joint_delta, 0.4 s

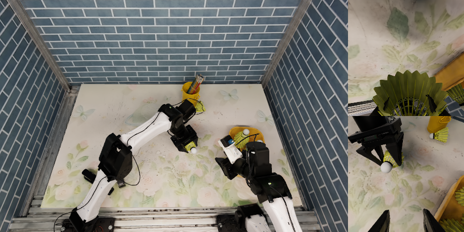R joints 8 37 39 -46 -19 -19, 211 -223 181, 63 40 -66, 56 -83 3, 43. L joints -46 137 126 -67 27 -75, 301 -114 94, -20 -44 -87, 47 -82 31, 47. Camera -107 -22 926, 57 -2 -82, -2 -100 1

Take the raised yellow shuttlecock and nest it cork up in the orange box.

R571462446603478470501 L496447436524589354493
